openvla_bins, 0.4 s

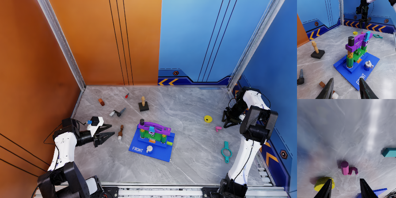R 470 150 945, -28 73 62, -12 62 -78, 43. L -186 152 754, 86 -18 47, 46 67 -58, 43. Camera 872, -1 -66 -75

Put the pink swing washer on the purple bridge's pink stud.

121 146 140 125 128 129 116 128 128 128 128 128 128 122
